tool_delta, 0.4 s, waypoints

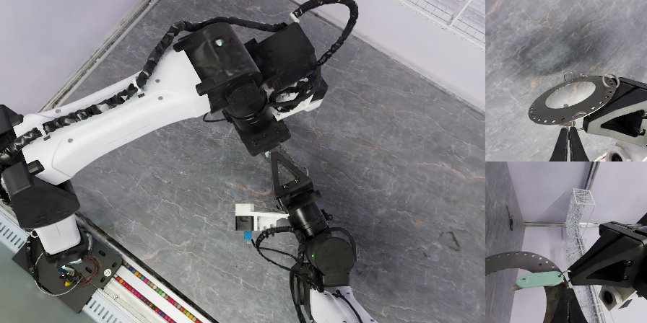R 60 604 175, -43 -17 89, 2 -98 -18, 2. L 41 582 205, 27 96 -6, 41 -17 -89, 2. Camera 769, 0 96 27, 100 0 0

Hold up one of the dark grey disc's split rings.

R500498500501500500498 L497500500500498500498
